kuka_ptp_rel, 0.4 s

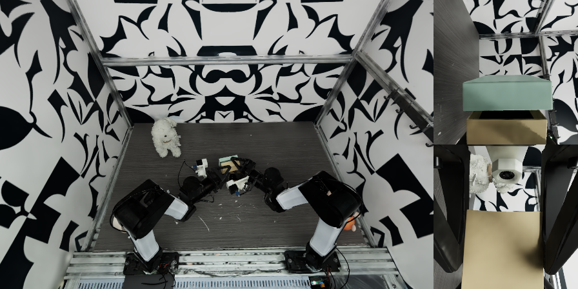R joints 34 104 32 73 -15 -90, 351 -16 168, 65 76 1, -2 0 100, 50. L joints -37 100 26 77 14 -88, 311 11 165, 61 -79 1, -5 -2 100, 46. Camera -124 65 886, 63 -1 -78, -1 -100 0

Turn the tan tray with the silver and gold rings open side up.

R: PTP_REL {A1 -6.03, A2 -3.28, A3 -0.30, A4 -6.03, A5 -6.58, A6 2.04}
R: GRIP(47.3)
L: PTP_REL {A1 6.19, A2 -6.35, A3 -5.61, A4 -2.12, A5 7.43, A6 4.30}
L: GRIP(44.2)
